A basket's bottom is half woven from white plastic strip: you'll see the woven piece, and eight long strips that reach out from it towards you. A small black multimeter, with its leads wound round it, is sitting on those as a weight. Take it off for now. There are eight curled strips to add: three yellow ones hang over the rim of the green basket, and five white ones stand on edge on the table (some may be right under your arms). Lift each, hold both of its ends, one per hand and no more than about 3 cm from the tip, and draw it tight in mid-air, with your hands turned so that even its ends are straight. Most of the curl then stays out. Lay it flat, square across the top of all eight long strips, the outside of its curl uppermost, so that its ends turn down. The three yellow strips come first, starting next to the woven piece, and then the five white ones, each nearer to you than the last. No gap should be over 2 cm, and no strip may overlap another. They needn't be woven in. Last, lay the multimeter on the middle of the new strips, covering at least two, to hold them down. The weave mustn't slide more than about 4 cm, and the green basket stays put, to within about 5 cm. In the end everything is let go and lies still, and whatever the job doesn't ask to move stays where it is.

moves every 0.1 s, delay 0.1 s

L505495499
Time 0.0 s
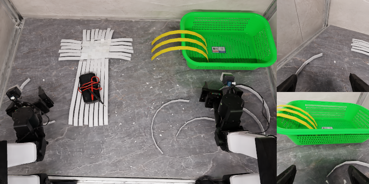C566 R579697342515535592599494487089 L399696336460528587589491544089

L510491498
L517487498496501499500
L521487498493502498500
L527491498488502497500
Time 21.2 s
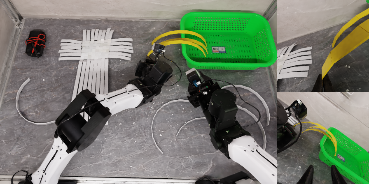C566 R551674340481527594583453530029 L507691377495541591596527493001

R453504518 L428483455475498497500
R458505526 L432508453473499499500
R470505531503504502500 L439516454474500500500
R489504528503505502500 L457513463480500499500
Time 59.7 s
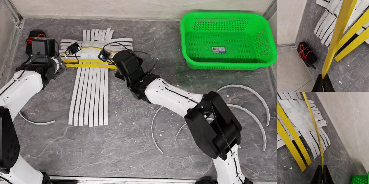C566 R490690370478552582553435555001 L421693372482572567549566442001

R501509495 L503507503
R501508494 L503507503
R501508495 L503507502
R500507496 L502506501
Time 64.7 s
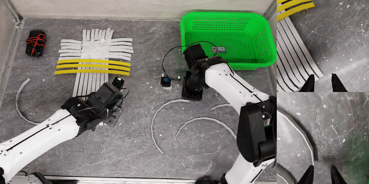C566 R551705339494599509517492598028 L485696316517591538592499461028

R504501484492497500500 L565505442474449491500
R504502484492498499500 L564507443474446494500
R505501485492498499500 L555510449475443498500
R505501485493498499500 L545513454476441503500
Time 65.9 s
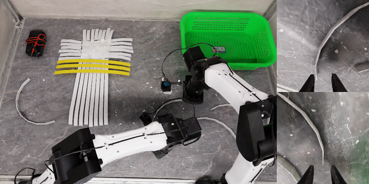C566 R551706334494600502514499599028 L522711289501600507579495562028

L490497494499498505500
L490497495499499505500
L491497495499500505500
L492497497499500504500
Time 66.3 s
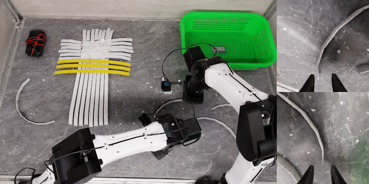C566 R551706334494600502514499599028 L521711288498600506578498563028

L495497498
L498498500
hold
hold
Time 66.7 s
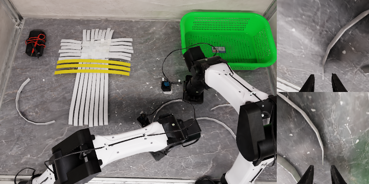C566 R551706334494600502514499599028 L520710288496600505578500563028

hold
hold
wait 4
R496509499500499500500 L498512497500501501500
R492519499499498500500 L496524494500501502500
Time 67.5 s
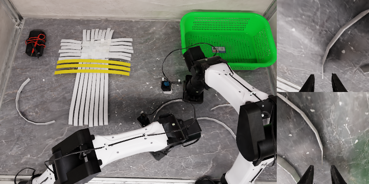C566 R551706335493600503514498599028 L520710288496600505578500563028

R492523498 L497528493
R492523498 L498527493
R495514499499499500492 L504514498500500499492
R498507501500500500492 L508503501501499497492
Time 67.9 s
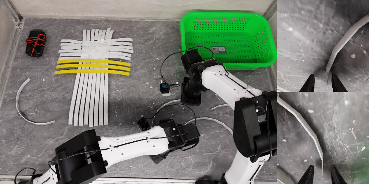C566 R550712335494600501513499599025 L519716286494600505579502562025

R500504500500500500486 L506500502501499498486
R500504499499500500491 L505500501501499498491
R500504497499500500495 L504500501501500498495
R499504497 L503501501
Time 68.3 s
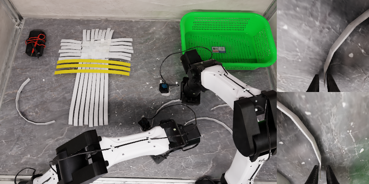C566 R550712336493600503513498599012 L520716286495600505579501562012

R499504497 L502501501
R499504497 L502501501
R500503497498500500489 L502501500500500499488
R500503497499500500489 L500501500500500500488
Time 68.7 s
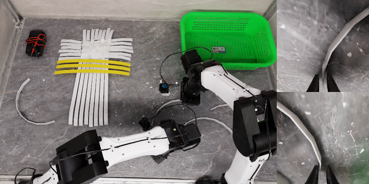C566 R550712335493600502513499599002 L521716286496600506579499562003

R500502498
R500502498
R500502498
R500502498
R495487503502499501500 L485494505501504503500
R490472508505499502500 L470487511503509506500
R482456518512502505500 L451479525509520509500
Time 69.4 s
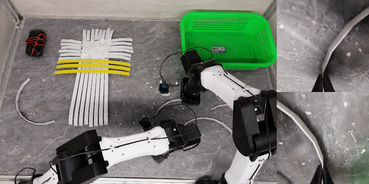C566 R550712335493600502513499599001 L520716286496600506580500560001

R475442528519505509500 L437470538515529510500
R469436535523508510500 L428465549517533511500
R466435539525510510500 L429463554517536510500
R460445542523510509500 L431468555516535511500
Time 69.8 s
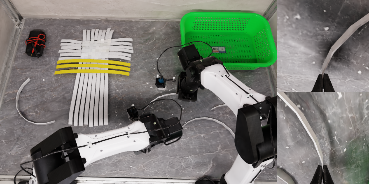C566 R543701340488598515517488598001 L499709298489597522593502537001

R457454541521510507500 L431473555515534512500
R456457542520510506500 L432476555513533512500
R454460543520510506500 L432478554512533512500
R453464543519510506500 L433480553511533513500
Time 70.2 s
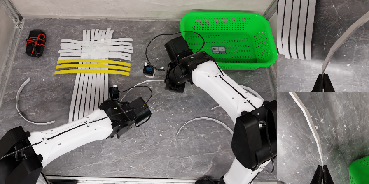C566 R531693347485595528523476594001 L479702313487593535599508515001

R453464542519510506500 L435481553511533514500
R453464542520511506500 L437482554512534514500
R453465541521511506500 L438482556512534515500
R454468539522512506500 L440481557513535515500
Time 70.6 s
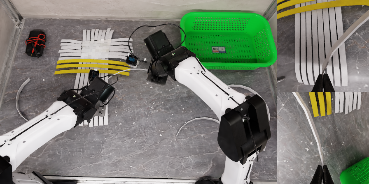C566 R514688356484590541530465589001 L453697332488586549597520489001

R455469538522512506500 L443481559513536516500
R456471537523513506500 L445480562515539517500
R457472535524514506500 L446478566517540519500
R462479528526516504500 L453480567519543521500
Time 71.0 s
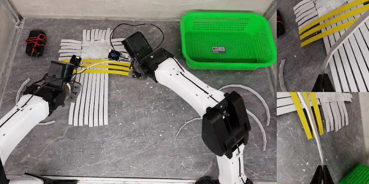C566 R499687362485583554537454581001 L432693349492580560587535465001

R468485521527518503500 L459481567521546524500
R478489513526517504500 L474483555522542523500
R487493506524516505500 L486485544523537520500
R495495505520513506500 L497491528519526515500
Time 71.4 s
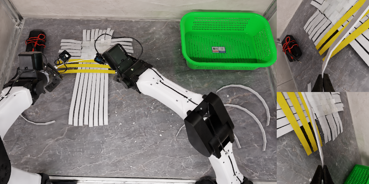C566 R490693361492574567543442569001 L420695362501573569562554443001

R500493508516511505500 L503497516515517508500
R501483512513508505500 L506493511512511504500
R500477515512507506500 L506486512511508501500
R499476513510505505500 L505483513511506500500
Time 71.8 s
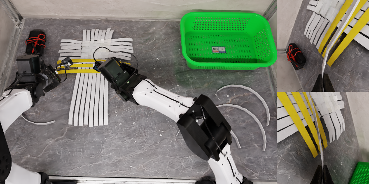C566 R490697359495569572546438563001 L420699363503569572551561439001

R499478511509505505500 L505484511509505499500
R499478510508504504500 L505486510508505498500
R499479510508504504500 L505487509508505498500
R500481508507503503500 L505488508507504498500
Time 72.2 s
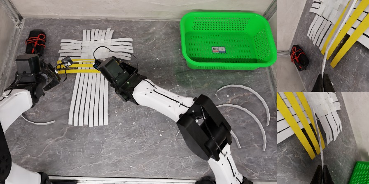C566 R490696360495567574548436560001 L419697365503567574549563441001

R500484506505503502500 L505491506505504498500
R501487503503502502500 L505493504503503498500
R501490502 L504495502502502498500
R501492501 L504496501
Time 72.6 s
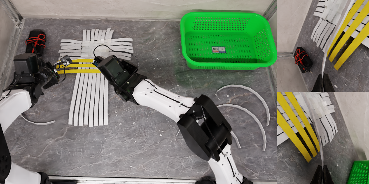C566 R490693362496564577551435556001 L420696366506564577549565442001

R500495500 L502497500
R499497500
R499498500
R499498500
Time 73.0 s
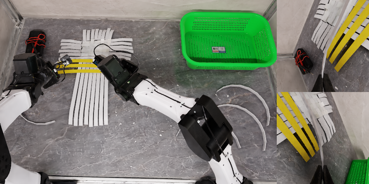C566 R490692362497563577551435556001 L420695366507563577549565442001

R498499500
hold
hold
hold
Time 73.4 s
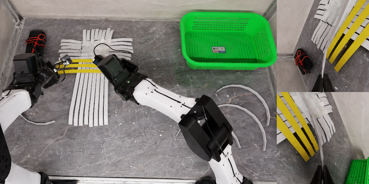C566 R490692362497563577551435556001 L420695366507563577549565442001

hold
hold
hold
hold
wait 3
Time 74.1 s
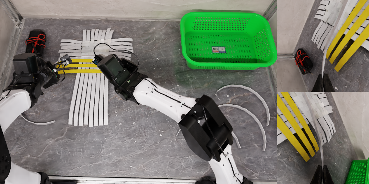C566 R490692362496564577552435556001 L420695366507563577550565442001

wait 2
R511505499499488481500 L491504499500512519500
R521510499498475463500 L483506497501523536500
R551519497492475446500 L456507494498520550500
R580529496488481435500 L432507492495511556500
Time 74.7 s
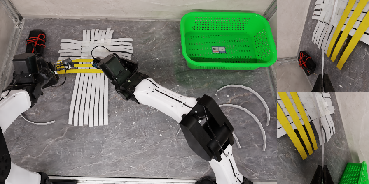C566 R492692362496564576527427563001 L420696365507564576524573436001

R608531494486497435500 L404501487494490550500
R638531492486514434500 L376494482496468545500
R636527494489522443500 L378493483499461536500
R633527494491526449500 L380492484500457530500
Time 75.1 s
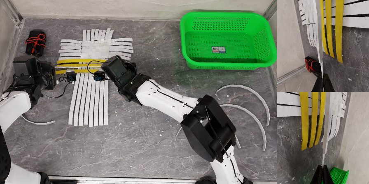C566 R492694361496566575498425566001 L420698364507566575494575435001

R633527494493529453500 L380492485502454526500
R633529494494532455500 L380493485502451523500
R592530496496525472500 L416500492502463512500
R551530498498518489500 L452507499502476502500
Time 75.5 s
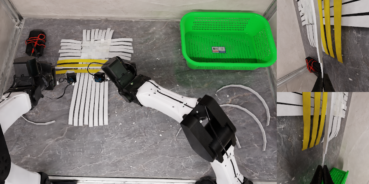C566 R492694361496565576499424565001 L420698364507565576495576435001

R533533497499516496500 L467513499502481496500
R516535495500513503500 L482518500502486492500
R511539493499512505500 L487524499501487490500
R506543491499511506500 L493529499501490489500
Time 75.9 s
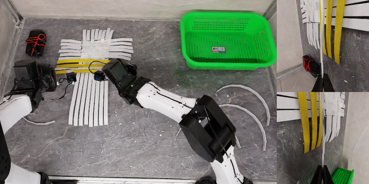C566 R492697360495564576512424564001 L419700363507563577507577436001

R504543491499509504500 L494531497499491491500
R502544490498507503500 L494531496499493493500
R503540490498504500500 L495525497499495495500
R502536491498503498500 L496521498499497496500
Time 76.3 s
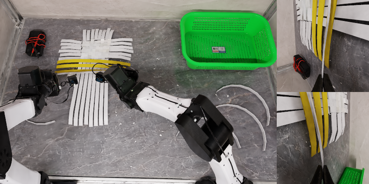C566 R492703359495564576521426564001 L420708360507564577516575436001

R503531492498502497514 L496516500499498498514
R503528493498501496508 L496513500498498498508
R511522495498501497510 L490512500498499499511
R519519496499501497500 L483512501
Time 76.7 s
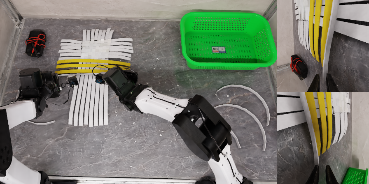C566 R491704358494564577523426563009 L420709360509563577517575436010

R523516491498501497509 L477510496498498500508
R522507488499500497505 L475508491497498501500
R512489489 L484502489497500501500
R501478489502499501500 L493496488497501500500
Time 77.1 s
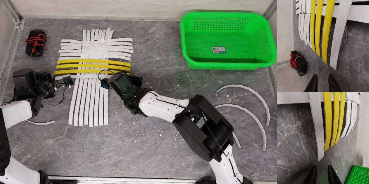C566 R497708355496566575521427565018 L414709359507564577519575436017

R499474489 L497486487
R502478486 L496482486
R504486485499500497500 L494487486497500501500
R506491486498500497500 L493494488496499501500
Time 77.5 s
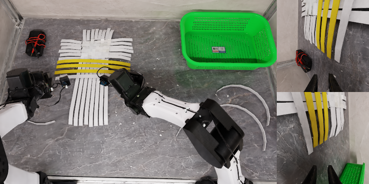C566 R496698353493563577523426563018 L415700357509561578518576438017

R507499490498501496500 L494504490495499501500
R507504492498501496500 L494508493495499501500
R506507493498501496500 L493508496496499501500
R505506494499501497500 L493507497497499501500
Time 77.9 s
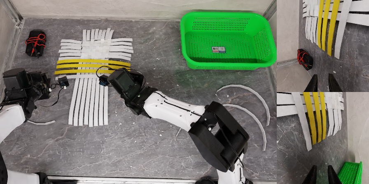C566 R496696352493564577523426564018 L415700355510563577518575436017

R505506494499501497500 L493505498
R504505494 L493505499
R505505495 L494504499
R505505496 L496503500
